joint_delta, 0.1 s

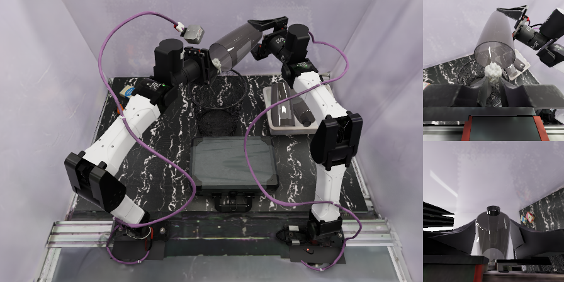R joints 13 124 118 5 -17 91, 610 -76 359, 87 50 -3, -3 0 -100, 77. L joints -26 92 94 -16 10 -14, 431 56 353, 79 -57 -24, -51 -81 28, 28. Camera -124 31 855, 50 3 -86, 3 -100 -2

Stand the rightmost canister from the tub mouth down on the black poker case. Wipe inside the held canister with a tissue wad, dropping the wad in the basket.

R499499498499500495459 L506481491495511503538
